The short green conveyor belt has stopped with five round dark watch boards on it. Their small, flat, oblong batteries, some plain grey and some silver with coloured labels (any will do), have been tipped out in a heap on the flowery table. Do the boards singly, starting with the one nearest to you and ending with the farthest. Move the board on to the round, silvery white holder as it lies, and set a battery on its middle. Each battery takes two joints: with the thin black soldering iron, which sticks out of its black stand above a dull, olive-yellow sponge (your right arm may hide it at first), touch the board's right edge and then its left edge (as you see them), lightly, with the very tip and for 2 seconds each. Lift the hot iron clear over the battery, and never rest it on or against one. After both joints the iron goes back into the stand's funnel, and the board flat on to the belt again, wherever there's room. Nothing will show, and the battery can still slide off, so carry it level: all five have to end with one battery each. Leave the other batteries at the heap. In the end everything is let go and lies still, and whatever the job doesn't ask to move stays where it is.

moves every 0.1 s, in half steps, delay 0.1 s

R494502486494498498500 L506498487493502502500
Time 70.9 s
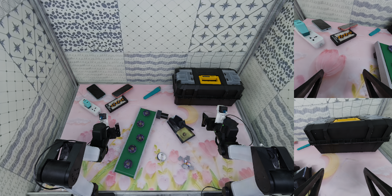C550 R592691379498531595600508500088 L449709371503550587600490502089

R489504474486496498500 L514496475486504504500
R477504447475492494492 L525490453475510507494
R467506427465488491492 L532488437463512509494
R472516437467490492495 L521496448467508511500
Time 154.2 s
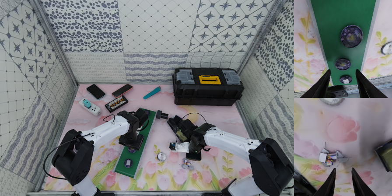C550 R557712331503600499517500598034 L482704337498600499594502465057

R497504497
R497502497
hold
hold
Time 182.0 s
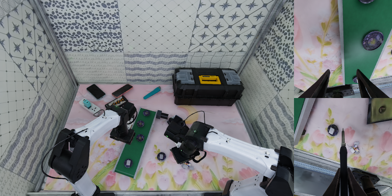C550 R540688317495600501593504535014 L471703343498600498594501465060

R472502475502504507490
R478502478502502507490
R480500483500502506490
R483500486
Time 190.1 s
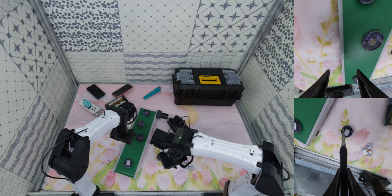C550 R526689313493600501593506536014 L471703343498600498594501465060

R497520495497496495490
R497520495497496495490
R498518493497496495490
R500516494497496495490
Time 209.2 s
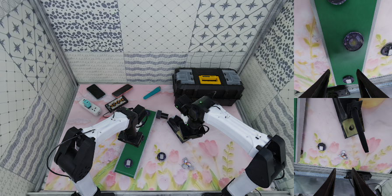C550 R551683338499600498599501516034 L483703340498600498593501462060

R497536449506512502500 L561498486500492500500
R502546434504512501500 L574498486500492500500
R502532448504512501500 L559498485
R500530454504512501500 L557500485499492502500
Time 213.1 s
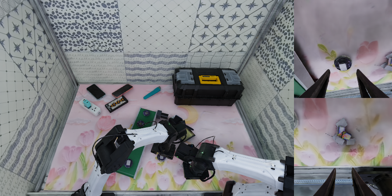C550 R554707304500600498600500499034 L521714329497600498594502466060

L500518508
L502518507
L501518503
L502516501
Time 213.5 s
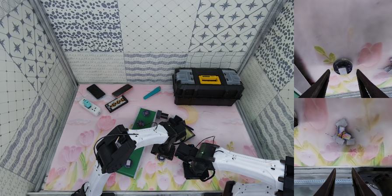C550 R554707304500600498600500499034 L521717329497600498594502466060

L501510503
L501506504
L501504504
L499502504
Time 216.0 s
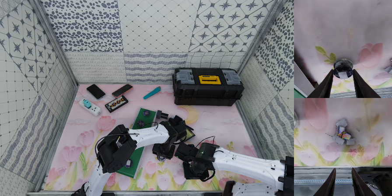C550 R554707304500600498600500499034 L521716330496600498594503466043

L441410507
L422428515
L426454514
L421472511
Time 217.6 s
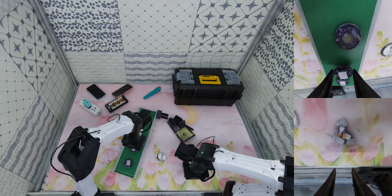C550 R554707304500600498600500499034 L484707336495600495594503467043

L496496511508504494490
L501496509508502494490
L503498509508502494490
L501496509506502494490
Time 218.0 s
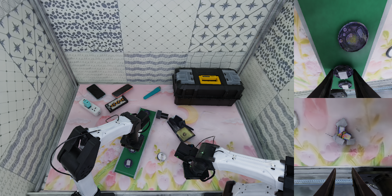C550 R554707304500600498600500499034 L483709336496600495594502466043

L501498509506502494490
L502500507506500494490
L502498507506500495490
L502498507506500495490
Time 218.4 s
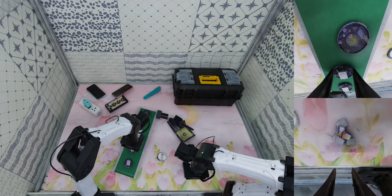C550 R554707304500600498600500499034 L483710336496600496594502466043

L502496507
L502496507
L502496507
L502496507
L502496507
L502496507
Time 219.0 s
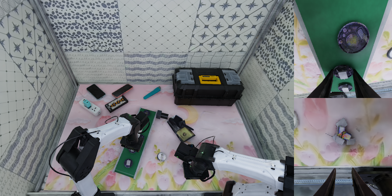C550 R554707304500600498600500499034 L483710336497600497594502466043

L501496504
L501496504
L501496504
L501496504
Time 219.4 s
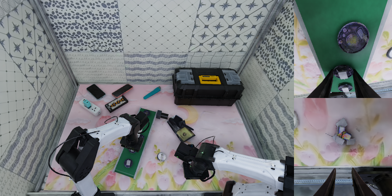C550 R554707304500600498600500499034 L483710336498600497594501466043

L501498504
L501498503
hold
hold
L500498500500500500515
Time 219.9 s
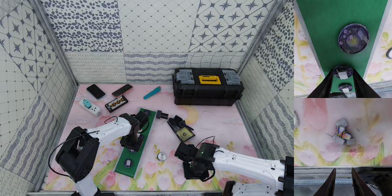C550 R554707304500600498600500499034 L483710336498600497594501466043

L500498500500500500515
L500498500500500500511
L497498495
L497498495
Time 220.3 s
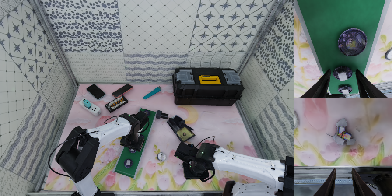C550 R554707304500600498600500499034 L483710338499600499594501466056

L497498495
R501500504500494500500 L497484495
R502500507500486500500 L497472495
R502500513500472500495 L499458496
R504502520500462500495 L502448501
R505502525500454500500 L508450509
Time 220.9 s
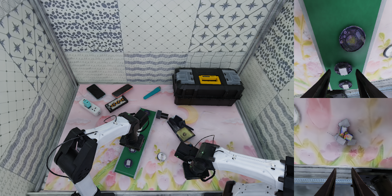C550 R554706305500600498600501508031 L483707337498600499594501466056

R504504526500448500500 L512458516
R503504524500448500500 L526474538
R503504524500450500500 L535492555495500503500
R502504520498458499500 L534508553492500504500
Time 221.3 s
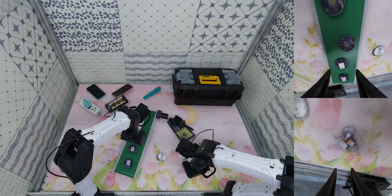C550 R555706308500600498595501530029 L486698342501600502594500466056

R502504521498456499500 L530514551492502506500
R503504524500452500500 L529510549492502504500
R504504526500448500500 L523518534495502503500
R504504526500444500500 L510532516495502503500
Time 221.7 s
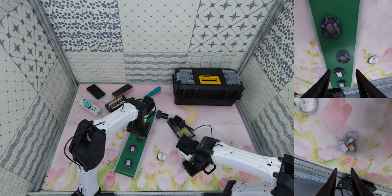C550 R555707311500600497587501550029 L492699352500600501594501466056

R502504528500444500500 L501536498492502504500
R502504528500442500500 L501536496493500502500
R504504528500442500500 L501534498493500502500
R504504528500442500500 L501532498495500503500
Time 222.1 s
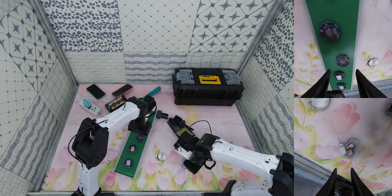C550 R555707315501600497571501571029 L492700353499600501594501466056

R504504526498442499500 L503526499
R504504526498442499500 L503526497495500503500
R505504525498448499500 L503524497495500503500
R506506521500454500500 L501524496495500503500
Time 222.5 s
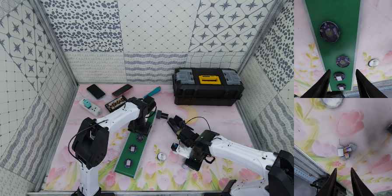C550 R556707319502600497549501587029 L492701353499600501594501466056

R504512514500468500500 L501522496495500503500
R503518509500482500500 L501514496
R502524507498490499500 L503504499
R505524504
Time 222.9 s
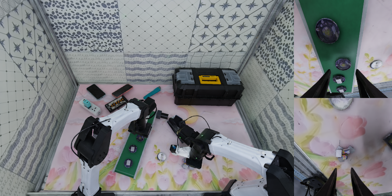C550 R555707321501600499535501594029 L492704353498600499594501466056

R509526499
R511528497
R512526495
R512522495
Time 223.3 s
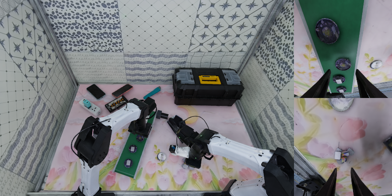C550 R555709322501600499533500594029 L492704353498600499594501466056

R512516495
R512516495
R512516495
R512516495495502496500
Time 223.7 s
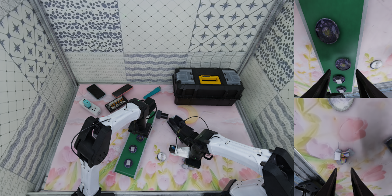C550 R555709322500600499533500594029 L492704353498600499594501466056

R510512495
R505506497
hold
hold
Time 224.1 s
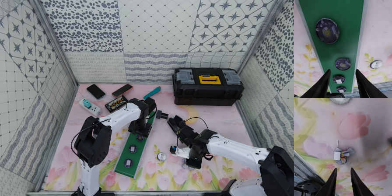C550 R556711321502600498534501594029 L492704353498600499594501466056

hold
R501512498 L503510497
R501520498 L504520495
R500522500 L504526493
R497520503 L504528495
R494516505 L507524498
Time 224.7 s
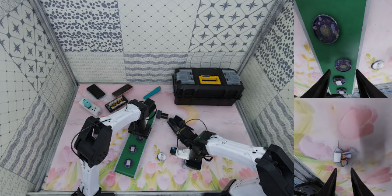C550 R557714321503600497534502594029 L492706352498600498594502466056

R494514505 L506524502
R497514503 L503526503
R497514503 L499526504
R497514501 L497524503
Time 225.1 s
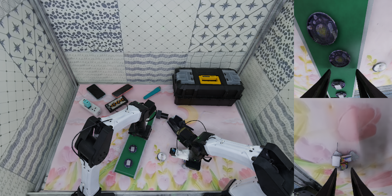C550 R557716321503600497534502594029 L492709352498600498594501466056

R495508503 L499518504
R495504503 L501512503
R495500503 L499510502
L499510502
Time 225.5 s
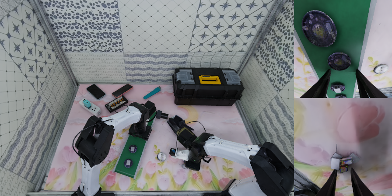C550 R557718321503600497534502594029 L492710352498600499594501466056

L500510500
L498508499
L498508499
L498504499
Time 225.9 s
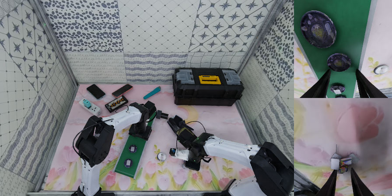C550 R557718321502600497534502594029 L492711352498600499594501466056

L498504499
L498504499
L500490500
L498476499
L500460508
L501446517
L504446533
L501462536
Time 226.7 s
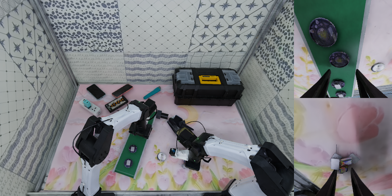C550 R557718321502600497534502594029 L493706354499600500594501466057

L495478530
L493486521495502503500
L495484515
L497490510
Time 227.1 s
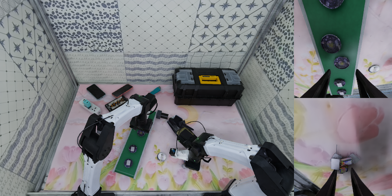C550 R557718321502600497534502594029 L494703359498600499594501467057

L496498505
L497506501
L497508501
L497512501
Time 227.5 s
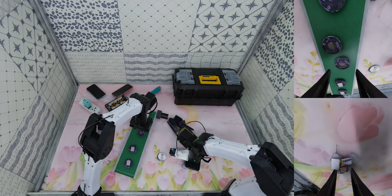C550 R557718321502600497534502594029 L494703360498600499594502466057

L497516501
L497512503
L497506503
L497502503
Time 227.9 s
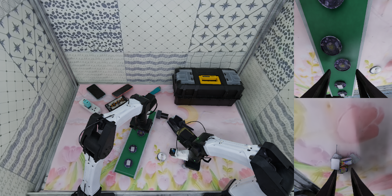C550 R557718321502600497534502594029 L494705360498600499594502466057

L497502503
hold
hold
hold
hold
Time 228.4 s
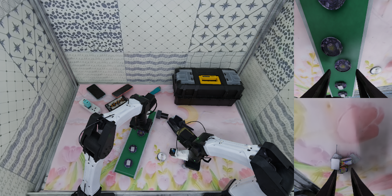C550 R557718321502600497534502594029 L493705360498600499594501466057

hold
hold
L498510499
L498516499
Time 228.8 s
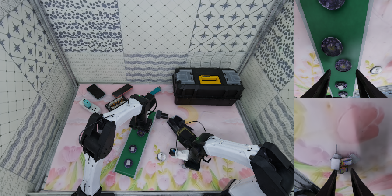C550 R557718321502600497534502594029 L493705360498600499594501466057

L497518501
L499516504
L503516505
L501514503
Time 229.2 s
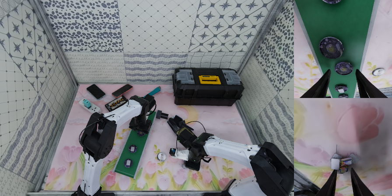C550 R556718321502600497534502594029 L492708360498600498594501466057

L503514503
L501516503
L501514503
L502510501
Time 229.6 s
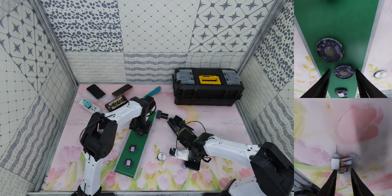C550 R556718321502600497534502594029 L493710360498600498594501466057

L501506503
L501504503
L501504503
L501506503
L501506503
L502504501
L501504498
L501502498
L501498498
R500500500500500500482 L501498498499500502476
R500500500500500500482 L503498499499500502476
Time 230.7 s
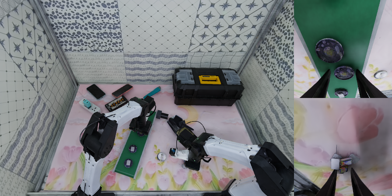C550 R556718321502600497534502594025 L493711360498600498594501466051

R500500500500500500491 L502498501500500500487
L503498499500500500490
L503498499500500500490
L503498499500500500490
R500486500500500500506
R500470500
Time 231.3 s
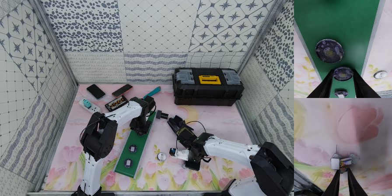C550 R556718321502600497534502594016 L493711360498600499594501466043

R503456497 L500484500
R505450491500502500500 L500470500
R511460485500514500500 L500454500
R512474481498528499500 L502440501
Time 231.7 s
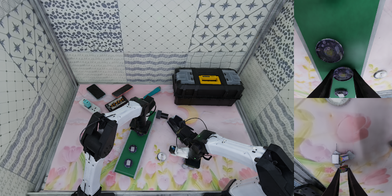C550 R556712322501600499534501594016 L493710360498600498594501466043

R514486477497542497500 L509442490
R512492474497550497500 L516448476
R510492476498550499500 L532464451
R512494476500548500500 L549470438
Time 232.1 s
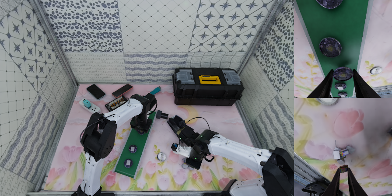C550 R557710321501600498551501586016 L494706359498600497594501465043

R512498474498542499500 L553474437
R513502473497540497500 L552476435503494497490
R513502473497540497500 L552476441506492495490
R513502473499540497500 L554478442506492495490
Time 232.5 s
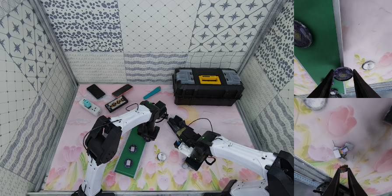C550 R557709319500600498567501574016 L503707348495600495593502462043

R515500473499540497500 L559478439506492494490
R515500473499540497500 L559480439506492494490
R514502475499538497500 L554482442506490494490
R513504479499528497500 L537478461506490494490
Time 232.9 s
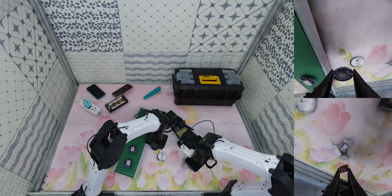C550 R558708316500600498580501560016 L513708338495600496592503462043

R515502480499530497500 L530478470506490494490
R513502479499530497500 L527480475506492495490
R513502479499530497500 L525482474504492495490
R513504479499526497500 L525482474503494497490
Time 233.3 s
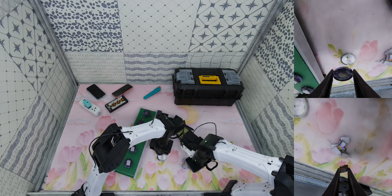C550 R559708315499600498588502548016 L518709332496600497593502464043

R512504483499518497500 L516482484503494497490
R512504481499524497500 L508490494503494497490
R513502479499528497500 L504496501503496497490
R515502478499532497500 L502502501
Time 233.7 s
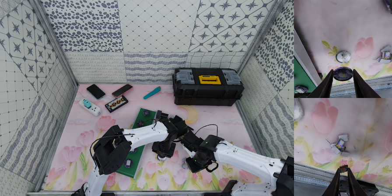C550 R559708314499600498593502537016 L521709329497600497593502465043

R515502480499524497500
R515504478499532497500 L498502499
R516504476499538496500 L500502500
R515504478499532496500
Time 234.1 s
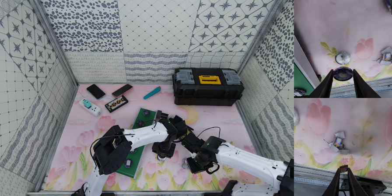C550 R560708312498600498597502524016 L521710329498600498594501465043

R514504481499528496500
R514504481499526496500
R514504483499518496500 L496498499
R515504486499512497500 L496498499
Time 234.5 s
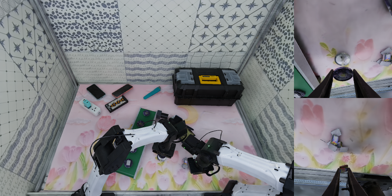C550 R560707310498600498599503510016 L521711329498600498594501465043

R514506490499506496500 L498496499
R514506490 L500494500
R513506492 L500494500
R513506492 L500496500
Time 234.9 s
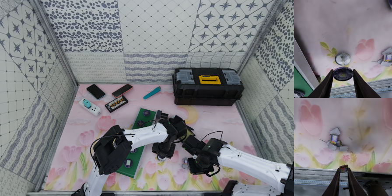C550 R560707309498600497600503507016 L521711329498600498594501466043

R513504493 L500496500
R508502496 L500496500
R504500499 L500496500
L499496502
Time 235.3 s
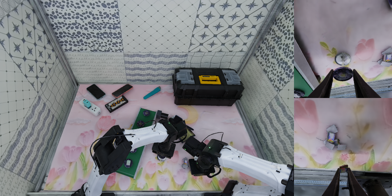C550 R561708308499600497600502506016 L521711329498600498594501466043

L499496502
L499496502
L499496502
L499496502
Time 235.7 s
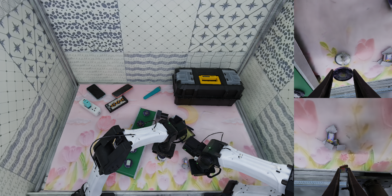C550 R561708308499600497600501507016 L521711329498600498594501466043

L499496502
L499496502
L500496500
hold
L502496501
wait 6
L500504506
L501512511
L501522517
L504530522
L504530520
L501540517
L501546511
